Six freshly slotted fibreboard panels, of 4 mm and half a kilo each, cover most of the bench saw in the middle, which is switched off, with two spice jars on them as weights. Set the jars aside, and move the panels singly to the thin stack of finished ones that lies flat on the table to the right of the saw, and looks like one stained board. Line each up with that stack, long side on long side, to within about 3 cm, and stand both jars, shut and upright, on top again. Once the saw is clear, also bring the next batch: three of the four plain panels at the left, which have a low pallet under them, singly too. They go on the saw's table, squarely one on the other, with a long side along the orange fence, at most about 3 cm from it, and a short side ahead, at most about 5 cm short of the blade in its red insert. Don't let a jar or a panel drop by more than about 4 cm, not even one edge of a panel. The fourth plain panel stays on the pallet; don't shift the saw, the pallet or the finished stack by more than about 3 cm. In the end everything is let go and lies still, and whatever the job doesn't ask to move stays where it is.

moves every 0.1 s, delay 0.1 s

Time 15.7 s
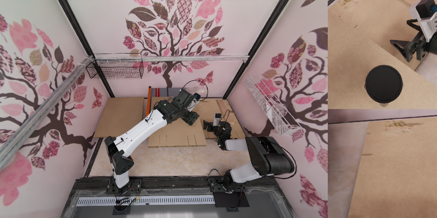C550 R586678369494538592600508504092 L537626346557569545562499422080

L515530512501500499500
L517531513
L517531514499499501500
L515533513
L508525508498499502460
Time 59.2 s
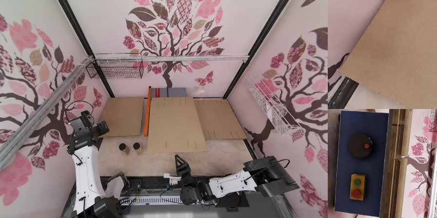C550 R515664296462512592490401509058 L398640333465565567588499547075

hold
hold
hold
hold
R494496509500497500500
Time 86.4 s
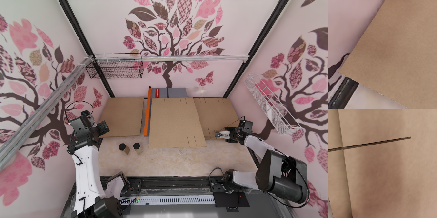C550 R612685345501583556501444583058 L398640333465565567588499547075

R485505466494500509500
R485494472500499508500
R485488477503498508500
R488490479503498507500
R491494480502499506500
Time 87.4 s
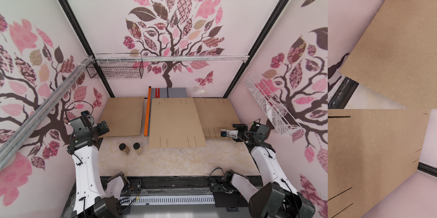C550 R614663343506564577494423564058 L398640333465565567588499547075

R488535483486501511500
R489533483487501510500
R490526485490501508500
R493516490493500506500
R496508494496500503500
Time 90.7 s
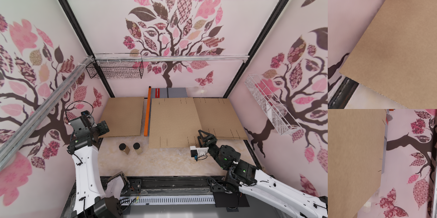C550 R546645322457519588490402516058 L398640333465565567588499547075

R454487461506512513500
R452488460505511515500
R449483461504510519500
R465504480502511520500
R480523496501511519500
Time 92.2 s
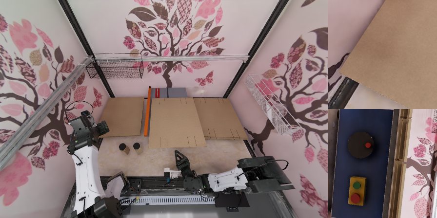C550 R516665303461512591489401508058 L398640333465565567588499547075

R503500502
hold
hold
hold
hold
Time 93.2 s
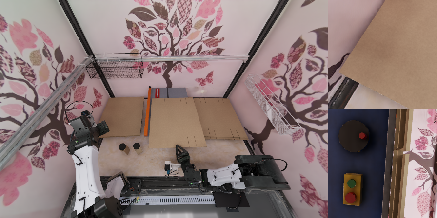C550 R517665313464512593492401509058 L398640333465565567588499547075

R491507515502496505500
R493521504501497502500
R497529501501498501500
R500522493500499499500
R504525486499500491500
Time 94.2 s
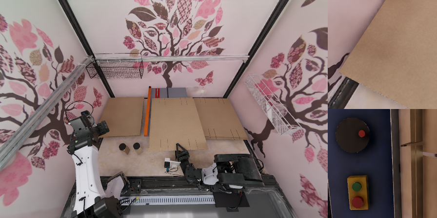C550 R517670314467506594504400508059 L398640333465565567588499547075

R501519473499496485500
R498509479502495487480
R496500486504494489480
R495495491505494490469
R495494492505493490479
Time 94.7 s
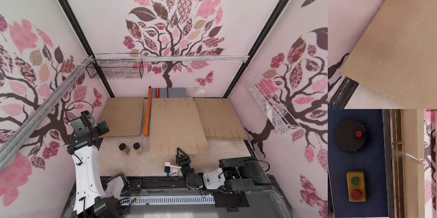C550 R518667309468504595505400506036 L398640333465565567588499547075

R494492492505493491469
R493491493505494492479
R494500493503494490493
R494505493501495493500
R495499493501496493500
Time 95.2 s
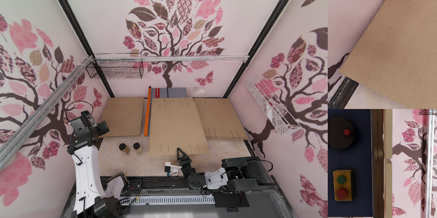C550 R518663309468501595500400501004 L398640333465565567588499547075

R495492494502498492500
R494482493502498495497
R491475493502498498497
R491478494502498498497
R490481495502498499497
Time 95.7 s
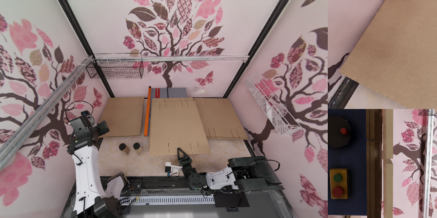C550 R518660308468502595497400501004 L398640333465565567588499547075

R491483495502497501497
R491484495502497501497
R491484495502497502497
R491484495502497502497
R492485495501498503497
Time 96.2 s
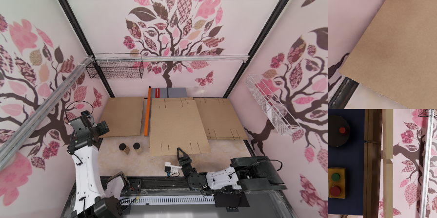C550 R518660308468502595494400501004 L398640333465565567588499547075

R493486497501498504497
R496489499500499504497
R499494500500500503497
R500497500500500503497
hold
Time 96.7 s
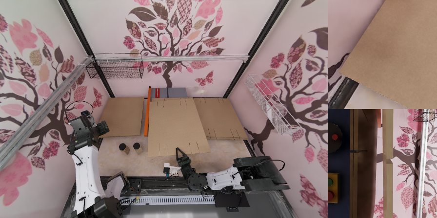C550 R516656307466501594495400499004 L398640333465565567588499547075

hold
hold
hold
R500502500
R500503500
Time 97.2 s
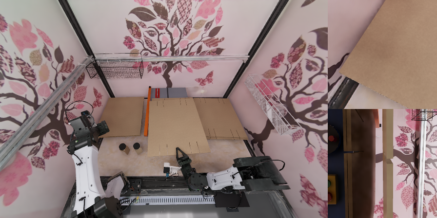C550 R516655307466500594498400499004 L398640333465565567588499547075

R500503500
R500503500
R500503500
R500503500
R500502500
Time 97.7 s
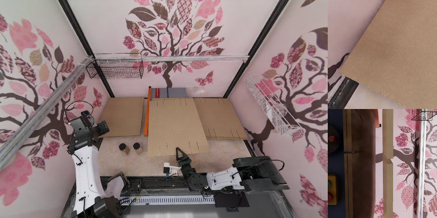C550 R516656307466500594498400499004 L398640333465565567588499547075

hold
hold
R499497508500498497497
R498494516500496495497
R505481531500495497497
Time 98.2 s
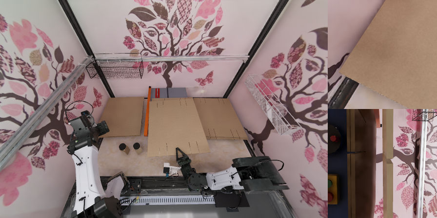C550 R516656308465501594495400499004 L398640333465565567588499547075

R512468544499495501497
R531464547500494505497
R545469545501492506497
R556477537503490506497
R558481531505488505497
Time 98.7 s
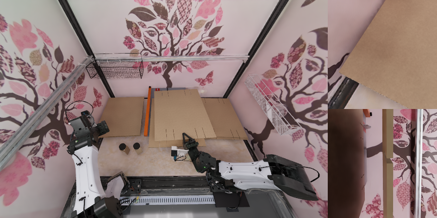C550 R529645326466499594500400499004 L398640333465565567588499547075

R554477525508487505497
R548469520512485505497
R542463513516484504497
R539458507519483502497
R540461501519483500497
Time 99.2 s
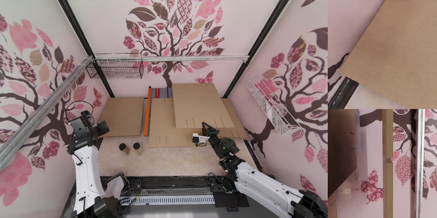C550 R561643343470498595501400498004 L398640333465565567588499547075

R542462497519484498497
R548468494517486496497
R552473493516488493497
R557477492515492492497
R559477494514494490497
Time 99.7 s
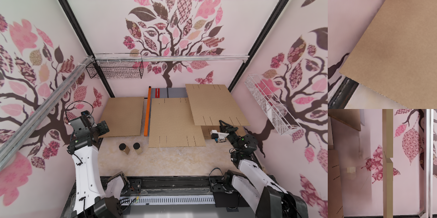C550 R591648348471501596505400502004 L398640333465565567588499547075

R546480496515496487497
R533481499516496483497
R513489500516495480497
R501499500514493479497
R495507499511493481497
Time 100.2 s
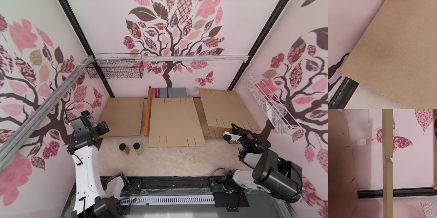C550 R612658348477504597507400506004 L398640333465565567588499547075

R493513498509494482497
R494518496506495486497
R495522496504496489497
R495521496500497494497
R494519495498497498497
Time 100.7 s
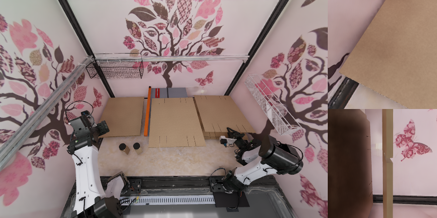C550 R611674349473511596503401512004 L398640333465565567588499547075

R494512495497498500497
R494514495495498503497
R496518494491501507519
R498523493486503511519
R500530490477509510521
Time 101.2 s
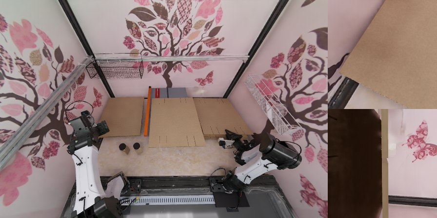C550 R611680348474517595502402518021 L398640333465565567588499547075

R501535487470513508507
R501532485466516504512
R502537482462518503508
R501541479458518503513
R500542475455517502509
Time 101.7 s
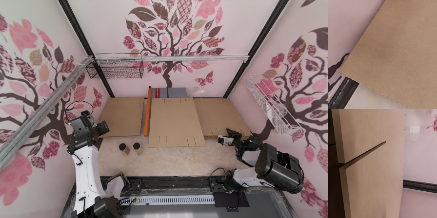C550 R613681348489538592501408538038 L398640333465565567588499547075

R497541473451513502512
R495539470449510502508
R494535473450505504510
R493531475452503504506
R491529472464501506500
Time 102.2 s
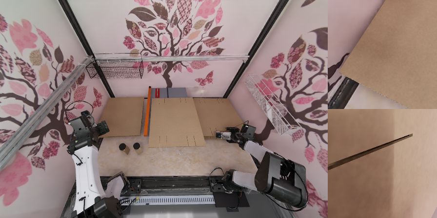C550 R615685349501577564501436577058 L398640333465565567588499547075

R488523467476500507500
R487521457482500507500
R487518456485501507500
R487516455487501508500
R485522450484502510500
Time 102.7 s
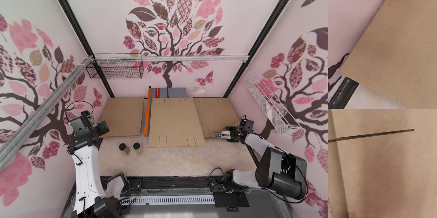C550 R614685345502584555499445584058 L398640333465565567588499547075

R485512459489501510500
R484497470497500510500
R485481479505499509500
R486474482508499508500
R489477483507499507500
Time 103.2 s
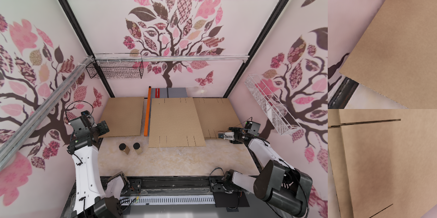C550 R615677342503578562498438578058 L398640333465565567588499547075

R492481484506499506500
R491496484500499507500
R489508485496499508500
R488516486493499509500
R489518486492500509500
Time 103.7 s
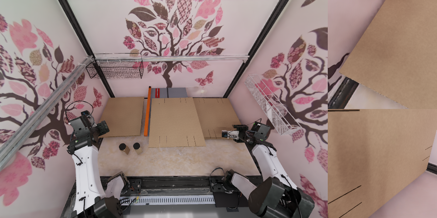C550 R616665342505567574495426568058 L398640333465565567588499547075

R489518486492500509500
R490518486492500509500
R490518486492500509500
R492516487492501507500
R493514490493501506500
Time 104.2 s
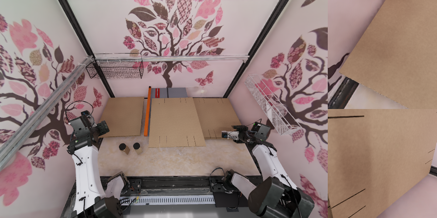C550 R615667341502569572497428569058 L398640333465565567588499547075

R495511492495501504500
R497508495497500502500
R498505498
hold
R501499501
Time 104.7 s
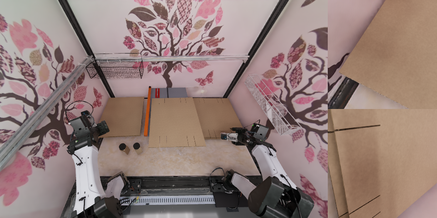C550 R613670338499573568501432573058 L398640333465565567588499547075

R501499502
R501499502
hold
R501498501
R501498501
R501498501
R501498501
R501498501
R498478508514499501500
R495457515527499502500
R488447512535499503500
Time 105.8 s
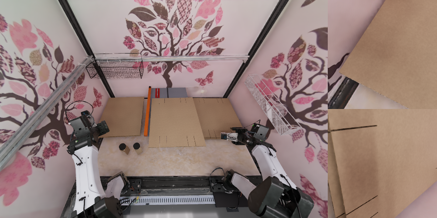C550 R613668339499570572500428570058 L398640333465565567588499547075

R482444508536498503500
R469459499528497504500
R458472494520496504500
R441481489514493504500
R435485486511493504500
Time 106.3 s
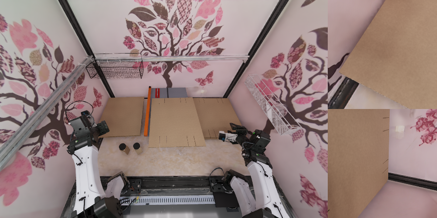C550 R601653339492539592498408539058 L398640333465565567588499547075

R437485487511494504500
R443486488510496504500
R452489489509500504500
R457485489511503505500
R461481487512507506500
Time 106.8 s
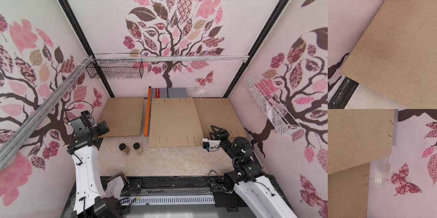C550 R564648331465524590491403523058 L398640333465565567588499547075

R464479486511509508500
R464480482510512509500
R464483478508513511500
R457485468507513511500
R453484463506513512500
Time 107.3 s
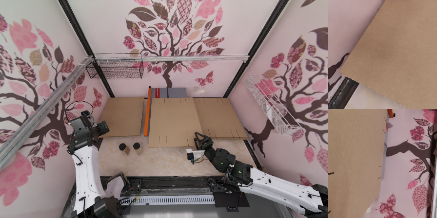C550 R540647319456518588489402515058 L398640333465565567588499547075

R450484462506512515500
R448480464505510519500
R464501482503511520500
R479520497501511519500
R495535507501511510500
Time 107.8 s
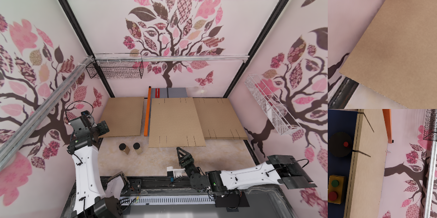C550 R516655303455514588487401509058 L398640333465565567588499547075

R504541509501509502500
R507520509501508503500
R506502507500507507500
R505491505500506509500
R506491504501505507500
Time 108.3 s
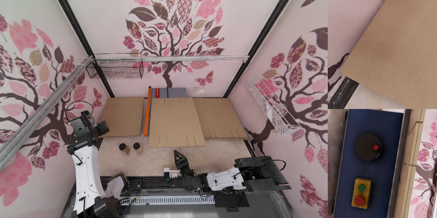C550 R514668304459515590484402509058 L398640333465565567588499547075

R506492504501505506500
R506493504501505505500
R506496504501504503500
R505498503500503502500
R503499502
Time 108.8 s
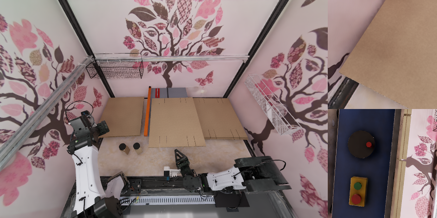C550 R515667305461512591489401509058 L398640333465565567588499547075

hold
hold
hold
hold
R494498510500497500500
